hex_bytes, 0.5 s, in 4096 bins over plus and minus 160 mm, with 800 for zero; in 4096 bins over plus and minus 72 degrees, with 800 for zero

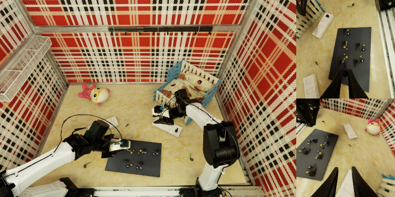R 40 734 463, -83 56 5, -8 -19 98, 30. L -137 758 308, 60 78 18, 1 22 -98, 14. Camera 885, 0 77 64, 100 0 0

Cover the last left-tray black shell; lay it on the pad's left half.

3817C0734A7D30B563A7D64990B98C84F53B8D4E65
